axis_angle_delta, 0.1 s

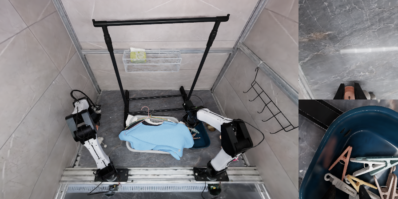R 328 -233 69, 24 -15 -96, -81 -58 -11, 32. L 324 465 67, -10 -11 -99, 0 -99 11, 11. Camera -129 70 890, 65 0 -76, 0 -100 -1

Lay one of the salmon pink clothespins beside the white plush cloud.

right gripper: 3.3
left position: 0.1 0.1 0.2; rotation: 0.35 -0.69 0.64 0.5; gripper: 0.0
